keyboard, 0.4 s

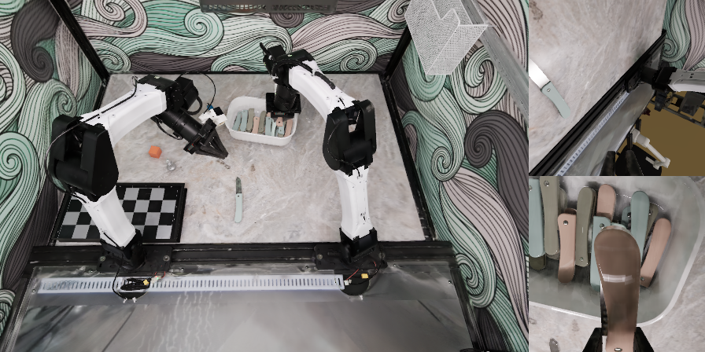R 57 722 589, -8 99 13, 100 7 4, 23. L -105 662 416, 75 56 -36, 58 -81 -7, 7. Camera 847, 1 88 47, 100 -1 0

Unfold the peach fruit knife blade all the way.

R> a34 r4 s87 k3 e11 j13 x23 L> x1
